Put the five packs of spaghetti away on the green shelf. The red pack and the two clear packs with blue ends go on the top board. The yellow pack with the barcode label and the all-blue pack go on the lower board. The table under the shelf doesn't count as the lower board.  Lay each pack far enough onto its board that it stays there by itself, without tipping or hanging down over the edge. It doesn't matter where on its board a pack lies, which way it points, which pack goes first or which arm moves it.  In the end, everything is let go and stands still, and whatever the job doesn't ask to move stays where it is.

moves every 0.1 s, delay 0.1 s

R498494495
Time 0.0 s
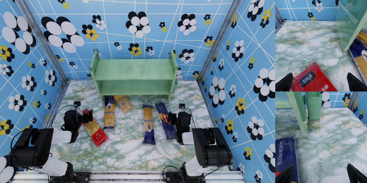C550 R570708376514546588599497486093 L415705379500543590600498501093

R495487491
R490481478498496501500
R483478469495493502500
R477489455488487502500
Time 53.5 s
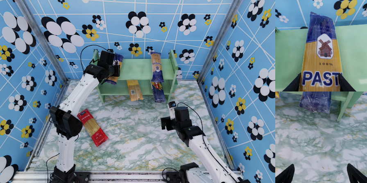C550 R550690355485572568598499522092 L466650420508561579600498492059

L504463508513500494490
L504464507513500494490
L503465506512500494490
L503467506512500495490
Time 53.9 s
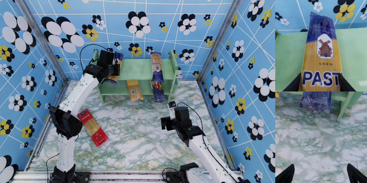C550 R550690355485572568598499522092 L466648420508559580600498491058

L503467506512500495490
L503478507510500496490
L503489508509499496490
L502502506505499498490
L500514503500499500490
L499512499498499501535
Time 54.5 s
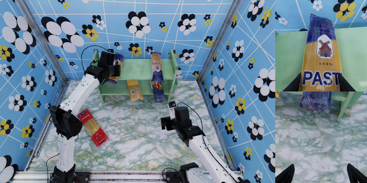C550 R550690355485572568598499522092 L466651422508558581600498491058

L498518496495499503535
L497518496495499503530
L497521494494500503500
R490500499 L496514487494500503500
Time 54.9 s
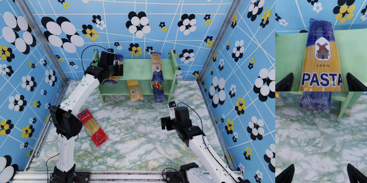C550 R550690355485572568598499522092 L466650422509557581600497491092

R481500499 L496508480494500503500
R463501498500499500500 L494496464493499503500
R453502499500500500500 L492485450492499503500
R441503501501500500500 L479487434491497504500
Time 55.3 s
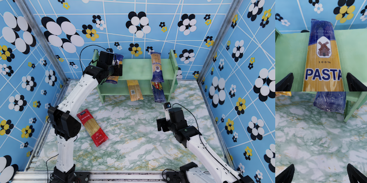C550 R541691353482573566596499528092 L465647419508557582600498492092

R435499504503501501500 L471496423489496504500
R430495508505500503500 L458515420487494504500
R428494509506500504500 L451524425487493504500
R427495509506499504500 L446535431487492504500
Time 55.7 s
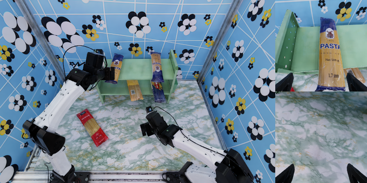C550 R518696349476575562593498538092 L456636397506558581600497494092

R425496508506498504500 L444539436487492503500
R423498506506497505500 L440543439488491503500
R422499505506496505500 L441543439489491503500
R422501504505496505500 L445544439489493502500
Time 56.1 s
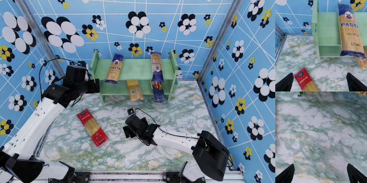C550 R493699348470574560589498546092 L438640377499561579600498503092

R421501504505495505500 L446544440490493502500
R420502503505495504500 L447545442489494502500
R420504501505494504500 L449546444488495502500
R423507500504494503500 L455543452487497501500
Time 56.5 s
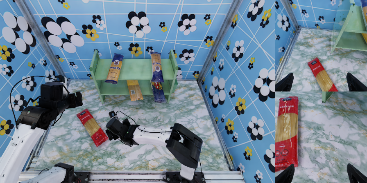C550 R467702347462572558583499555092 L418643359490559580599497515092

R428510500504494503500 L461541458486499501500
R439512502503495502500 L473539469485501500500
R447514503503496502500 L483539476485503499500
R463515505503497501500 L497538485486506498500
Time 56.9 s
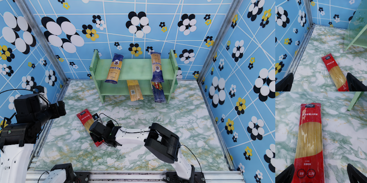C550 R445706346455569556579501562092 L401644347480558579597499525092

R473515505502498500500 L504538490486506497500
R484510504 L508536493487506496500
R489504503 L508534495488504496500
R492500501 L506534495488503496500
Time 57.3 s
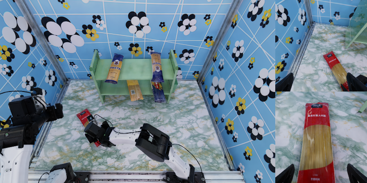C550 R438711347454569556578500563092 L400645345482560578597501522092

R493499501 L505533495488502496500
R493499501 L505533495488502496500
R493499501 L505533495488502496500
R493500501 L504533495489502496500
R495501500 L504533495489502496500
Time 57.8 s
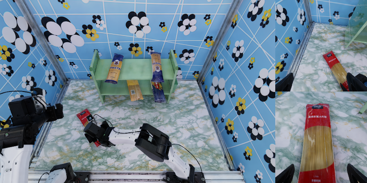C550 R437710347453568556577501563092 L400645345482560578598500522092

R498503500 L504533495489502496500
R499503500 L505532495489502496500
R499503500 L505532495489501497500
R500503500 L504532495489501497500
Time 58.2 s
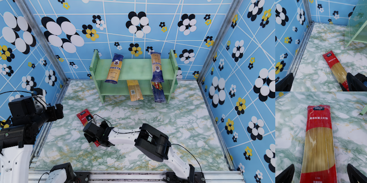C550 R436710347453568556577501564092 L400646345483560578598500521092

R499503500 L504531495489501497500
R499503500 L503532495489501496500
R500503500 L504532495489501496500
R499502500 L504532495489501496500
R499502500 L504532495489501497500
R499502500 L504532495489501497500
R499502500 L504532495489501497500
R499502500 L504532495489501496500
R500502500 L504532495489501496500
L503527495490501497500
L503522496492501497500
L503521497492501497500
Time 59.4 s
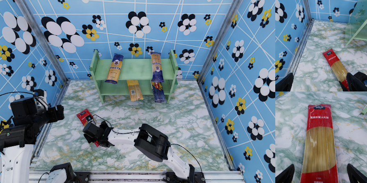C550 R436711347453568556577500564092 L400648345483563576598500521092

L503521497492501497500
R499507504 L504521497492501497500
R496515506502500500500 L504521497492501497500
R493523508 L504521497492501497500
R492527510502499500500 L503521497493501497500
R492523511 L502520497493501498500
R492517512502499502500 L502518497493501498500
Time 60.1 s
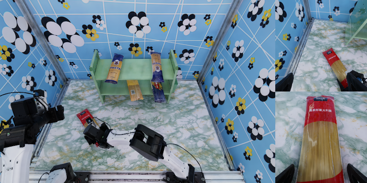C550 R434720348454569556576498565092 L400649344484564575598500521092

R492510510502499502500 L503516498494501498500
R494509509 L503515498495501498500
R499512507 L503513498495501498500
R502515506 L502514498495500498500
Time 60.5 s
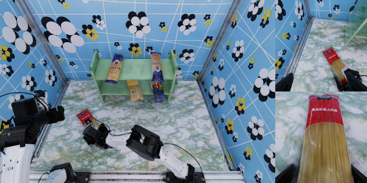C550 R431723349452566557575498566092 L401650344484564575598500521092

R503518505 L502514498495500498500
R503521505 L502513498495500498500
R504522504498499498460 L502514498495500498500
R505522502497499498460 L502514498495500498500
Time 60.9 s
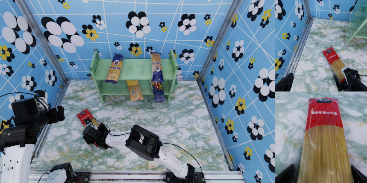C550 R430722351451564559576498565087 L401650344484564575598500521092

R505523499496499497460 L502513498495501498500
R506523500496499497460 L502514498495501498500
R506523500496499497460 L502514498495500498500
R506523500496499497460 L502513498495501498500
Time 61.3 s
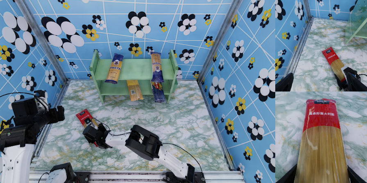C550 R430722351451564560576497565077 L401650344484564575598500521092

R506523500496499497490 L502514498495500498500
R506523499496499497490 L502513498495500498500
R502508501497500501490 L503513498495501498500
R499492503499500504490 L501514498495500498500
R496476505501500508490 L501513498495500498500
R492460507502501511490 L502513498495500498500
R497445506503503513490 L502513498495501498500
R503429505503505514490 L502512498496500498500
R519418502503510514490 L502512498496500498500
R533407501503515514490 L503513499496501498500
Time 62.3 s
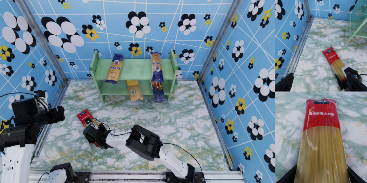C550 R433721350453566559577497564077 L401650344484565575598500521092

R545399503504520515490 L501513499495500498500
R551395505506524516490 L501513499495500498500
R556398504506526516490 L502513499495500498500
R561406504506527514490 L502512498496500498500
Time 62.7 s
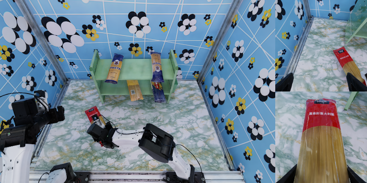C550 R447707348461567564585498553076 L401650344484565575598500521092

R565414503506527511490 L502512498496500499500
R568420503506527509490 L501512498496500499500
R571422505506527507490 L501513499495500498500
R573423506507527506490 L502514499495501498500
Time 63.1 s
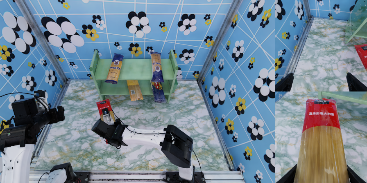C550 R464689347473566570594501535076 L401650344484565575598500521092

R574421511508526506490 L502513499495501498500
R573417514509525506490 L502512498496500498500
R567414523511523507490 L502513499496500498500
R561412528512521507490 L502513498496500498500
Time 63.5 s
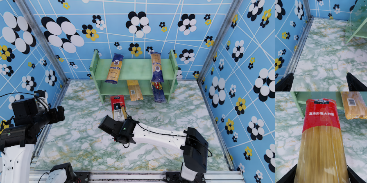C550 R481676346487568573598499518076 L401650344484565575598500521092

R550420528513517507490 L501513499495500498500
R542430525512514506490 L501513499495500498500
R532446517511511505490 L501513499495500499500
R524456511510508504490 L502512498496500499500
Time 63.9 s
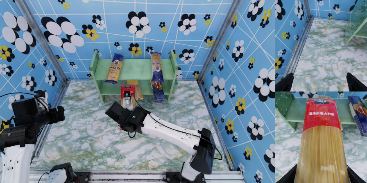C550 R492661354495565576600501505076 L401650344484565575598500521092

R519462507510506504490 L501512498496500498500
R516463507511506505490 L502513499496501498500
R515462507511506506490 L502513499495501498500
R515462508511506507490 L502513499495501498500
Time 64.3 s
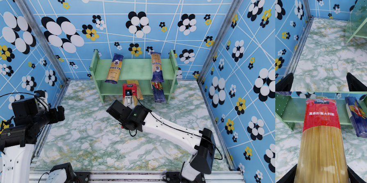C550 R493661354497566575600499505076 L401650344484565575598500521092

R515462508512506507490 L502513499495501498500
R514462508512506507490 L502512499496501498500
R514462508512506507490 L503512498496501498500
R514462508512506507490 L503512498496501499500
R514462508512506507490 L502513499495501499500
R514462508512506507490 L502514499495500498500
R514464508511506506490 L501513499495500498500
R511470507509506505490 L501513498496500498500
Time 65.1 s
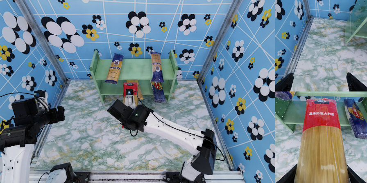C550 R494657354496564577600501504076 L401650344484565575598500521092

R507480507507504503490 L501513498496500498500
R503490505504503502490 L501513498496500499500
R502494504503502501490 L502513499495500498500
R502494503503502501490 L502513499495500498500
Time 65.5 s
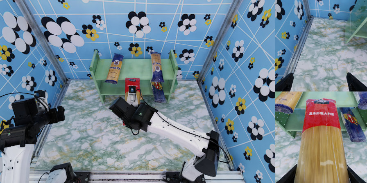C550 R496653355497560580600503502076 L401650344484565575598500521092

R502494503503502501490 L501513499495500498500
R502494504503502501490 L501512499496500499500
R502494503502502501490 L501512498496500499500
R502494503502502501490 L501512498496500498500
R502494503502502501490 L501513499495500498500
R502494503502502501490 L501513499495500498500
R502494503503502501490 L502513499495500498500
R507491509502502500490 L502512498496500498500
R512487515501503499490 L502512498496500499500
R516481531500502498490 L501512498496500499500
R517478542499500497490 L501513499495500498500
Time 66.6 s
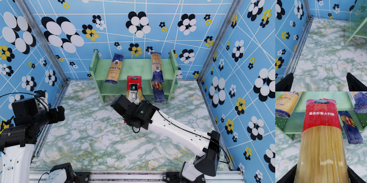C550 R499649358499558581600504499076 L401650344484565575598500521092

R510484556498497497490 L501513499495500498500
R500494565496494496490 L501513499496500498500
R489506570494489496490 L502512498496500498500
R482511573494486498490 L502512499496500499500
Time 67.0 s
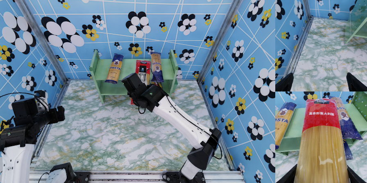C550 R508638377505555583600503492076 L401650344484565575598500521092

R479514572495485499490 L501513499495500498500
R477513571496485501490 L501513499495500498500
R476516563497485502490 L501513499496500498500
R477521554497486502490 L502512498496501499500
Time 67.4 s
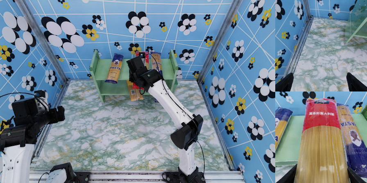C550 R508640402503557582600500496076 L401650344484565575598500521092

R479526538496487502490 L502512498496500499500
R479527529496488503490 L502513499495500498500
R480520516497490503490 L501513499495500498500
R481511509499491504490 L501513499495500498500
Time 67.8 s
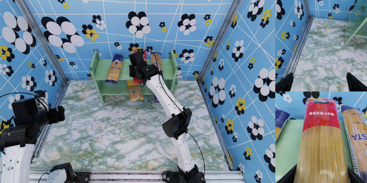C550 R507646414501559580600498501076 L401650344484565575598500521092

R482504505500492505490 L501512499496500499500
R483500504501493506490 L502512498496500499500
R483500504501493506490 L501512498496500498500
R483500504501494506490 L501513499495500498500
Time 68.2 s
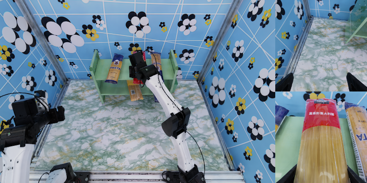C550 R506648415500561579600497503076 L401650344484565575598500521092

R483500504501494506490 L501513499495500498500
R483500504501494506490 L502512499496501498500
R483500504501494506490 L502512498496500498500
R483500504501494506490 L502512499496500499500
R485500504501494505490 L502513499495500499500
R487499505501495505490 L501513499495500498500
R490499505502497503490 L501512499496500498500
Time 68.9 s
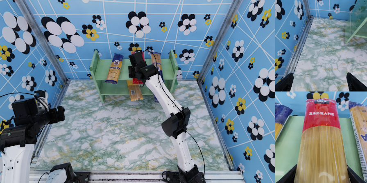C550 R504648415496561579600500506076 L401650344484565575598500521092

R492500504501498502490 L501512498496500498500
R494501504 L501512498496500499500
R494501503 L502513499495500499500
R495502502 L502513499495500498500
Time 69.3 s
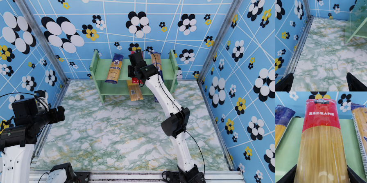C550 R503648415494560579600501507076 L401650344484565575598500521092

R495502502 L501513499495500498500
R495502502 L501512498496500498500
R495502502 L501512498496500499500
R496503501 L502512498496500499500
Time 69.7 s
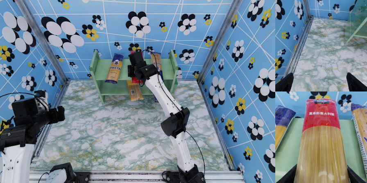C550 R503647416494560580600501507076 L401650344484565575598500521092

R496503501 L502513499495500498500
R496503501 L501513499495500498500
R496503501 L501513499495500498500
R496503501 L502512498496500498500
R496515499498498500490 L502512498496500499500
R496527498496498499490 L501512498496500499500
R497532496493497498490 L501513499495500498500
R498522493493497498490 L501513499495500498500
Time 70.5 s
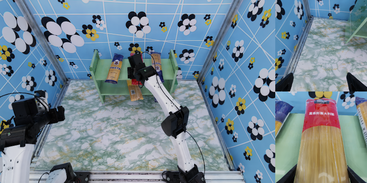C550 R503652416494562579600500507076 L401650344484565575598500521092

R499521494492498498518 L501513499495500498500
R500521494493499497518 L502512498496500498500
R500520495493499498516 L502512498496500499500
R502528492490499496500 L501512498496500499500
